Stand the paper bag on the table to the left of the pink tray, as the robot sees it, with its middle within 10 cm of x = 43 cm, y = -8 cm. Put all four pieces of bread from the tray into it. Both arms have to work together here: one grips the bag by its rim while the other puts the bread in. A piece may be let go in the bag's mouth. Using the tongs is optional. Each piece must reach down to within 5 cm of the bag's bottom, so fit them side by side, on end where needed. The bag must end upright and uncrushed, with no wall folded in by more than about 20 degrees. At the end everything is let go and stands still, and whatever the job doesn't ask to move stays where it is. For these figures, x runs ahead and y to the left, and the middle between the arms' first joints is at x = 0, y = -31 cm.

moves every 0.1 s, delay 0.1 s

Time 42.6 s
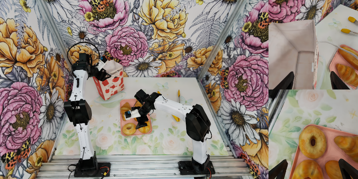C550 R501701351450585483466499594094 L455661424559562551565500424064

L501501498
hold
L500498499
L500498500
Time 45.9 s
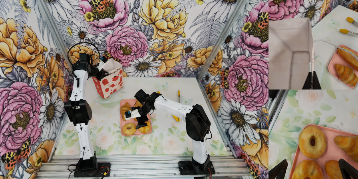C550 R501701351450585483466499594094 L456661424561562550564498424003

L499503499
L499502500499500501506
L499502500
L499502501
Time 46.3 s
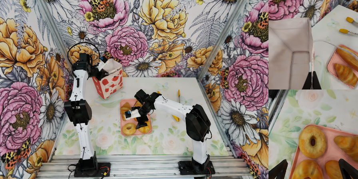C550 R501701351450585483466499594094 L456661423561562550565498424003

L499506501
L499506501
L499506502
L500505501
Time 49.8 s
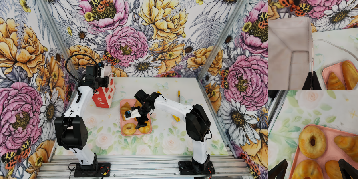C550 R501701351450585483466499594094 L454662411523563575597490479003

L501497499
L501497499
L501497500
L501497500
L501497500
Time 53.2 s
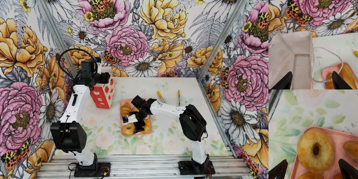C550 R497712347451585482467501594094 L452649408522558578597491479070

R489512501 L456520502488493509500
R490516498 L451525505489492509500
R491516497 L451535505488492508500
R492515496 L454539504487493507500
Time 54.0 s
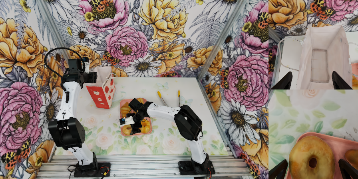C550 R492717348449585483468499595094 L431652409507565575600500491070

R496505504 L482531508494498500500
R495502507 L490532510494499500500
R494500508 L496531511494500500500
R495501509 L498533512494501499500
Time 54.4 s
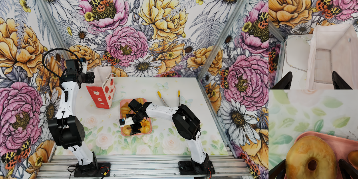C550 R491719348450585483468500595094 L426654410504565575600501494070

R496502507 L498533511494501499500
R498504506 L498533510494500499500
R498505505 L498532510494500500500
R499506505 L498533510494500500500
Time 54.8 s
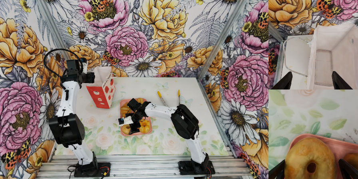C550 R490720349450585483468500595094 L426655412504565575600500494070

R499505506 L497533510494500500500
R499503505 L497532508493500500500
R499501506 L497530506493500499500
R499500505 L498528504493500499500
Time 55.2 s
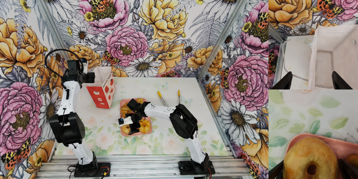C550 R490721350450585483468501595094 L425657414504565576600500494070

R499500504 L498526504494500500500
R499501504 L498525503494500500500
R499501504 L498525503494500500500
R499501504 L498524502494500500500
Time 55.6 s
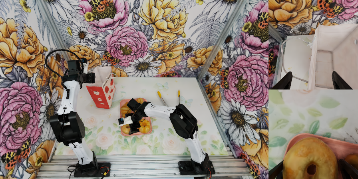C550 R490721350450585483468501595094 L425659414505566575600500494070

R500500502 L498518501496500500500
L499509500
hold
L499497500
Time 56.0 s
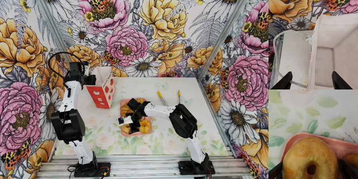C550 R490721351450585483468500595094 L425665415505570571600499493070

L499497500
L499497500
L500498500
L500498499
L500498499
hold
L499498499
L500498499
L500498499
L500498499
L500498499
L500498499
L500498499
L500498499
R500500500500500500495 L500498499500500500495
R500500500500500500495 L501498499500500500495
R500500500500500500492 L500498499500500500492
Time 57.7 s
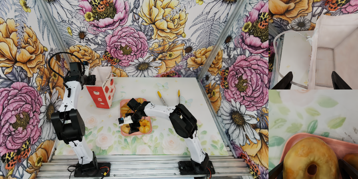C550 R490721351450585483468500595089 L425665415505570572600500493066

R500500500500500500492 L500498500500500500492
R500500500500500500492 L500498499500500500492
R500500500500500500492 L501498500500500500492
R500500500500500500492 L500498500500500500492
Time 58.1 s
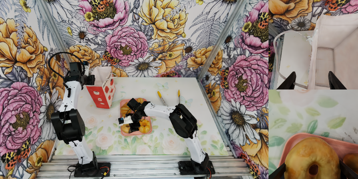C550 R490721351450585483468500595080 L425665415505570572600500493056

R500500500500500500492 L500498500500500500492
R500500500500500500495 L500498499500500500492
R500500500500500500495 L500498500500500500492
R500500500500500500506 L500497500500500500492
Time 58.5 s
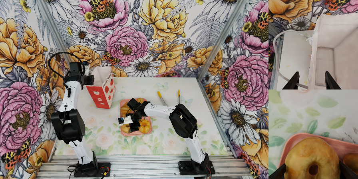C550 R490721351450585483468500595079 L425665415505570571600500493044

L500497500501500500492
L500497501501500500492
L500498501501500500492
L500498501501500500492
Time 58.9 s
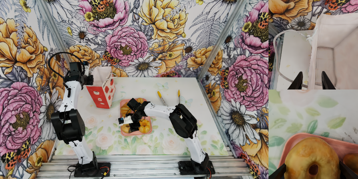C550 R490721351450585483468500595079 L425665415505570571600500493032

L500498501501500500492
L500498501501500500492
L500498501501500500492
L500498501501500500492
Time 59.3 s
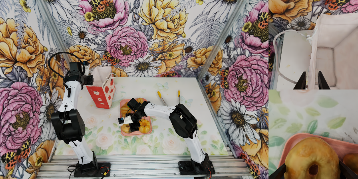C550 R490721351450585483468500595079 L425665415505570571600500493020

L500498501501500500492
L500498501501500500493
L500498501501500500495
L500499500500500500495
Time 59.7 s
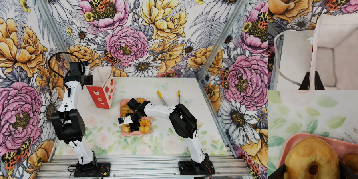C550 R490721351450585483468500595079 L425665415505570571600500493008

L500499500500500500495
hold
hold
hold
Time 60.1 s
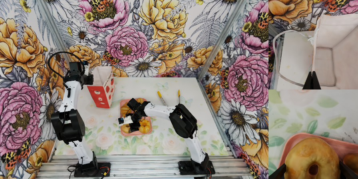C550 R490721351450585483468500595079 L425664415505569572600500493002

hold
L500502500499499500506
hold
L499502500
L499502500
L500503500
L500503500
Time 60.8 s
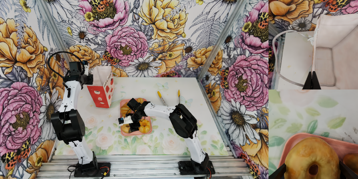C550 R490721351450585483468500595079 L425663415504569572600501494002

L501503500
L501503500
L501503500
L501503500
L500497495
L500492491
R500489500 L500485483
R500479500 L501479475500501501500
R499464502500502501500 L505477466501501502500
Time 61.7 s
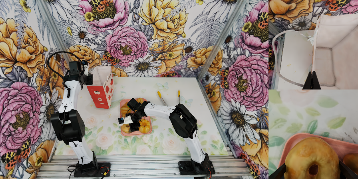C550 R490721351450585483468500595079 L425663413504571571600500494002

R498451504501503503500 L508476462503501504500
R499451504501503504500 L508485467502500504500
R498447508502507506500 L507494469500500505500
R498446512501510508500 L508501471499500506500
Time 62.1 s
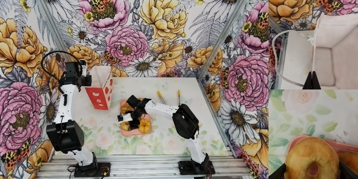C550 R489712352449584484469499595079 L426654403502568574600502495002

R497445516501512509500 L510505468498500506500
R496442519501514511500 L510502466499500506500
R494440519501514512500 L509498467500499507500
R493438519501515513500 L509498468501499507500
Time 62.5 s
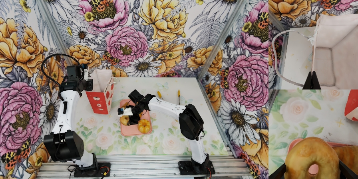C550 R488699357441581492482496598079 L430653392498568573600507496002

R493450515501511511500 L506502477500499506500
R492449516502511512500 L503509482499499504500
R492447517503512513500 L500515486498499504500
R492440521503514514500 L502520485498499503500
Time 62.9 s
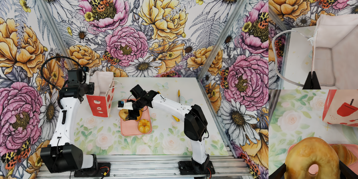C550 R487690361435576499493495600079 L433653386495568573599511496002

R493446518504511513500 L502514489
R493442520505512513500 L501509494502500502500
R494442520505513513500 L499507498503500502500
R493438523505515514500 L500510499503501502500
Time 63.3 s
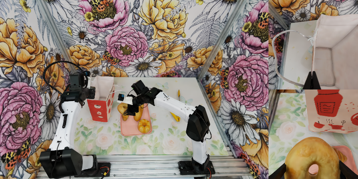C550 R485680365430571505502495600079 L433657382494570572599512496002

R495446520505512512500 L500508500503501502500
R494444522506513513500 L500503501503501502500
R493442523506514514500 L500499502503501502500
R492438526506516515500 L500498502503501502500
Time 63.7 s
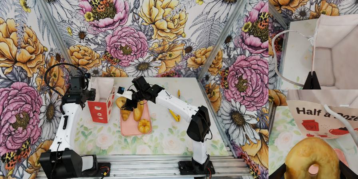C550 R483669370424564514514495599079 L433659382494570572599512497002

R487435528506516517500 L500499501503501501500
R482437530506516518500 L500499501503501501500
R480446529504515518500
R472462530502514518500
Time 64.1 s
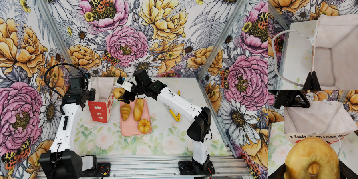C550 R480654376419553525526494596079 L433659382494568573599513497002

R465476531500512517500
R459481529500511518500
R456481527501511518500
R457479526501511518500
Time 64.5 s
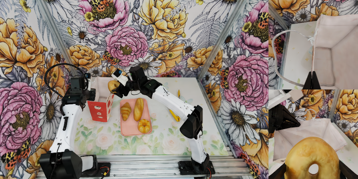C550 R470650384416542533536499593079 L433659382494567574599513496002

R460475525502511518500
R468480525502511515500
R476488522501512512500
R482492519501511509500
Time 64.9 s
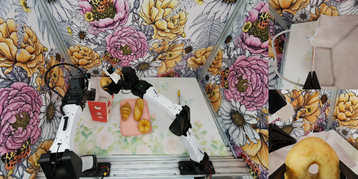C550 R458648390413532538542505591079 L433659382494567574599514496002

R485494516501510507500
R487493513501509506500
R491496509501507505500
R495500506500506503500
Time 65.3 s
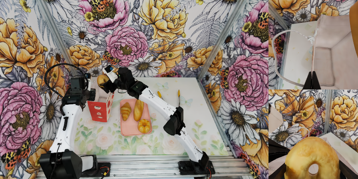C550 R454648394415528545548508587079 L433659382493567574599514496002

R496503505500505502500
R496504505501504502500
R495507505501504503500
R494506504501504503500
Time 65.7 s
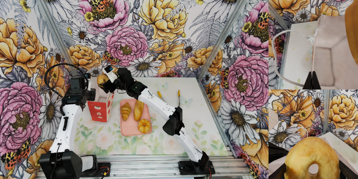C550 R453651395416529546550508586079 L433659382493567574599514496002

R495497503502503504500
R497482501504503506500
R497481502504503505500
R498483501504503505500
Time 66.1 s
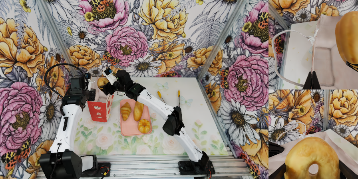C550 R453655395417531546550509586079 L433659382493567573599514496002

R498483501504503505500
R498486501503502504500
R499489500502501503500
R501492501
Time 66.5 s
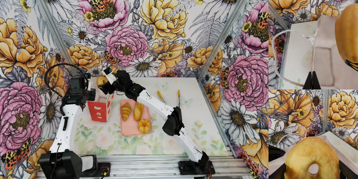C550 R452653395417527548552509585079 L433659382493567573599514496002

R501493501
R501494500
R501495500
R501495500
R501495500
R501496500
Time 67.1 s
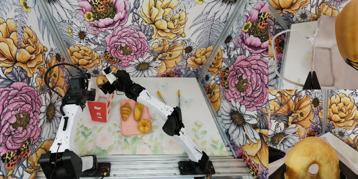C550 R452652396417526548552509585079 L433659382493567573599514496002

hold
hold
hold
hold
R501501500500500499514
